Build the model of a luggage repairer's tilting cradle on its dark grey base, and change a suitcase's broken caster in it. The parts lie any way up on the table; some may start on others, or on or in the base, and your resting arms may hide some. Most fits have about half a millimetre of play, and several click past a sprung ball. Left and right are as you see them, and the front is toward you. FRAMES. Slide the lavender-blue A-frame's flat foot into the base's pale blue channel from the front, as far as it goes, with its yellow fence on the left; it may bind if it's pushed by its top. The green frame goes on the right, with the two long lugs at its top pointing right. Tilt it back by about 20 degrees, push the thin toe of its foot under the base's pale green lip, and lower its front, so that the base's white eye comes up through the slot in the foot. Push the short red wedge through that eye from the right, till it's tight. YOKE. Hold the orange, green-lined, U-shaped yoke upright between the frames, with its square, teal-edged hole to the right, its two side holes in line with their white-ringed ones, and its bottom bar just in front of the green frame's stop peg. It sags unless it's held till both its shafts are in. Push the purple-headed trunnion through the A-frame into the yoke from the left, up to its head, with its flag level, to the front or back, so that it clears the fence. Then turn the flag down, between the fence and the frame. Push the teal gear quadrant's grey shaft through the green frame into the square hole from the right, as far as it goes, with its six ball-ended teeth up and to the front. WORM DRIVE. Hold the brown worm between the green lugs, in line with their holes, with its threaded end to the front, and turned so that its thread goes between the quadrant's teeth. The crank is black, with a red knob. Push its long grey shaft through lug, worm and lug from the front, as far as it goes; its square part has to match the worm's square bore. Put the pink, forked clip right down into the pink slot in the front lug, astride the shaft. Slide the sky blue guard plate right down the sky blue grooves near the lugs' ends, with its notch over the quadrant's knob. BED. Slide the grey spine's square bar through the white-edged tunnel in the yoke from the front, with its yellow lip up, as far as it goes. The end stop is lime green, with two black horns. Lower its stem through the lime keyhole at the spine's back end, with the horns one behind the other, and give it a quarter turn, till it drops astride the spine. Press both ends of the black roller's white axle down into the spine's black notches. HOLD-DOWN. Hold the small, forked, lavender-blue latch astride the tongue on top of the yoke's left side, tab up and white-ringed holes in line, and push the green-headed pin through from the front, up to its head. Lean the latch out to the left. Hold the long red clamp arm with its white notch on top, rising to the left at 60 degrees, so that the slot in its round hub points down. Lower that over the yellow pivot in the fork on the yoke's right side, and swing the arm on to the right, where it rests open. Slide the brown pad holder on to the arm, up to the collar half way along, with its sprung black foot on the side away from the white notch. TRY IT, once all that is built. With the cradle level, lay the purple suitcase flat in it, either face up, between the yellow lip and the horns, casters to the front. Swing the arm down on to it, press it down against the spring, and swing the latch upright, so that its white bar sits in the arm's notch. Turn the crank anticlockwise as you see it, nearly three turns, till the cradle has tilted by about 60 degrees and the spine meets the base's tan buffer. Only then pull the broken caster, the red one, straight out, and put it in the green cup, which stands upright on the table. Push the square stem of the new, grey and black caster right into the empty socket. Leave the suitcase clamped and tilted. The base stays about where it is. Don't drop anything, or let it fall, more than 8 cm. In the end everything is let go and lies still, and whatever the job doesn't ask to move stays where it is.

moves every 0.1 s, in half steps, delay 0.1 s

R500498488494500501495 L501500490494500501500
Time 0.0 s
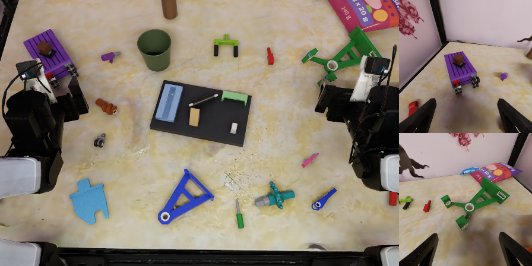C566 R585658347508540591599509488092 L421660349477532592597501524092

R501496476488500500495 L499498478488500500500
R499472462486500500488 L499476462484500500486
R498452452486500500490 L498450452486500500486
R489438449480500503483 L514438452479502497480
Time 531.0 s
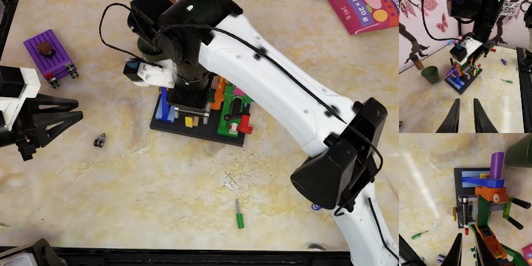C566 R498641329497599516524485596021 L454624312585529544546500411021

R496528497495500495500
R496520499
R498510500
hold
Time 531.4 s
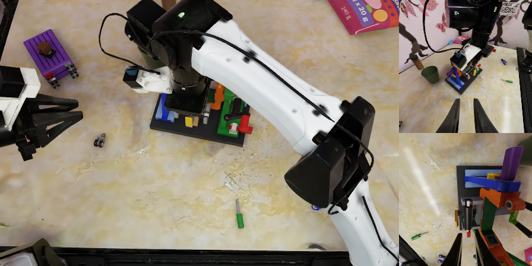C566 R497646328500599514523487596021 L454624312585529544546500411021

R500496500
R500494502
R500496500
R500496500
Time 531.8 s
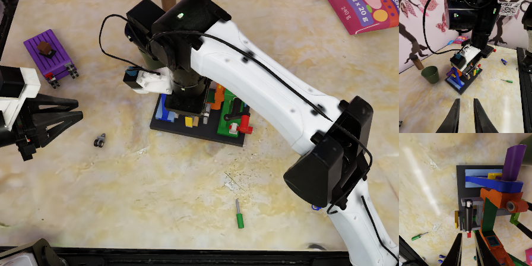C566 R498646328500599513523487596021 L454624312585529544546500411021

R500496502
R500496500
R500496500
R500496500
R500496502
R500496500
R500496500
R500496500
R500496500
R500496500
R500496500
R498494500
R498492502
R498492502
R509484505497500508500 L505512507480496503500
R521478509490500515500 L510522515462494505500
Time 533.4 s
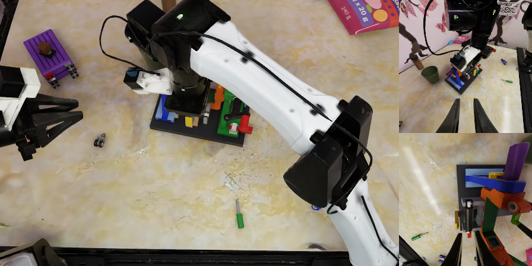C566 R498646328501599513523487596021 L454624312585529544547499412021

R544462514483502526500 L520536528437490512500
R567452520478504535500 L529544537422486518500
R589440521478506545500 L542556543407476528493
R595432516479504553500 L546564546398468537493
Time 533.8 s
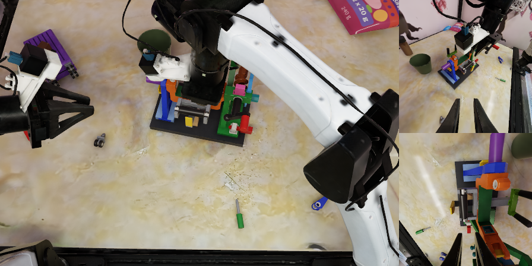C566 R506641331490599507528497596021 L459628316582545535548478415020

R592424508486502562500 L559570549399456547492
R589422503492502566500 L561576551404446557500
R590426494505502570500 L576578545420436567495
R593422498520504574500 L584576544435430573500
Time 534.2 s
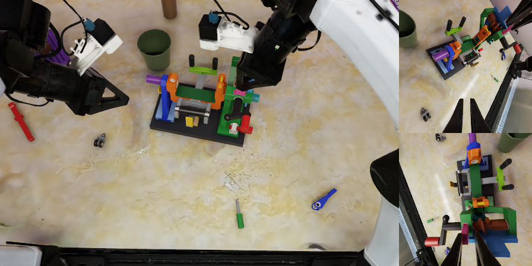C566 R524629331463593500534513593021 L472637322565574514564455438010

R592430480528504579500 L587568535457432570500
R589434472537502584500 L582562528474434564500
R586454463543504581500 L565550518487444552500
R584466463548506578500 L558540513495452543500
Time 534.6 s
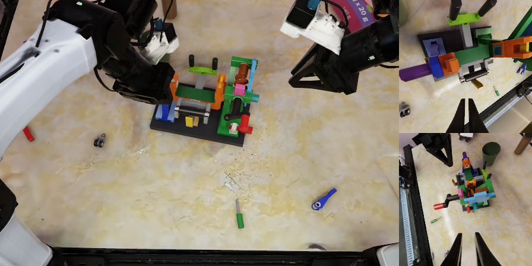C566 R546620326435575516540516590021 L490647326536593506588469464006

R565482459551508566500 L543530509502466532494
R549488459554508556500 L535524506505476524494
R531492462550506544500 L517516504504484518500
R524492465545506537500 L505510507504488512500
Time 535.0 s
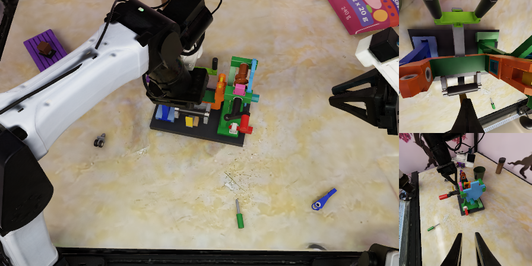C566 R560620317421549536547510588021 L500651326522597509595481475000

R519496475534506528500 L495508509503492508500
R516502480525506521500 L495508507503494508500
R507498491516502516500 L495508505501496506500
R504496499512500513500 L495508505501496506500
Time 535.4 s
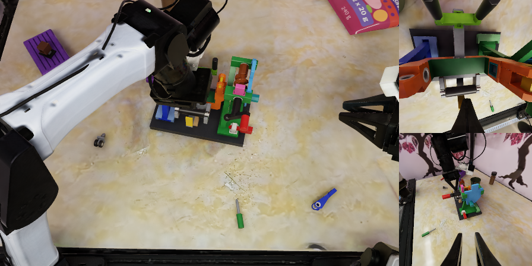C566 R563621311419535547551502586021 L500651326519598510596483478000

R501494504507498509500 L497506504
R502496504505498509500 L498504502
R502496502501498510500
R502498502501500510500
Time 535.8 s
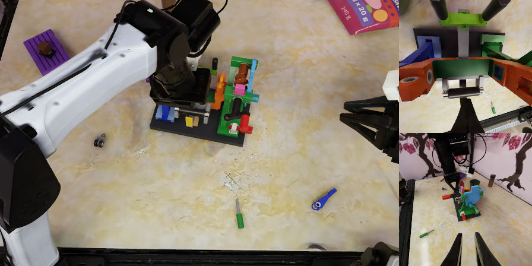C566 R563621311418532548550499586021 L499652327517598511597485480000

R500500502499500508500
R500500500499500506500
hold
hold
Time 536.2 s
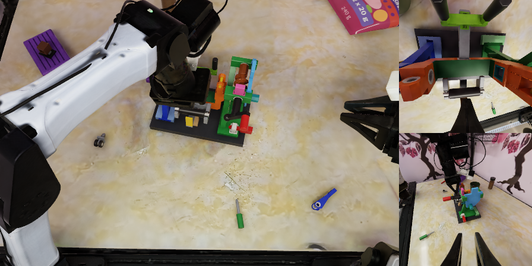C566 R563620311417529548550501587021 L499652327517598511597486480000

hold
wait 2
L503508506
L503518510502500498500
L503522508
